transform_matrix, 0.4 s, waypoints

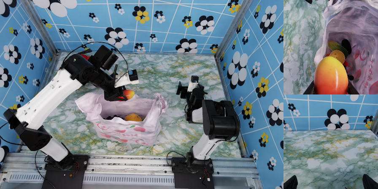R 421 -316 104, 97 -3 -24, -3 -100 0, 92. L 227 23 293, 5 -54 -84, -98 -19 6, 41. Camera -137 -49 900, 52 0 -86, 2 -100 1
right matrix: 0.242 -0.028 0.970 0.421 -0.008 -1.000 -0.027 -0.316 0.970 -0.001 -0.242 0.104; gripper: 0.092
left matrix: 0.191 -0.980 0.053 0.227 -0.822 -0.189 -0.537 0.023 0.537 0.059 -0.842 0.293; gripper: 0.041

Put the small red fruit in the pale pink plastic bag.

right matrix: 0.241 -0.028 0.970 0.421 -0.008 -1.000 -0.027 -0.317 0.970 -0.001 -0.241 0.104
left matrix: 0.199 -0.974 0.107 0.196 -0.918 -0.224 -0.327 0.013 0.343 -0.033 -0.939 0.217; gripper: 0.036
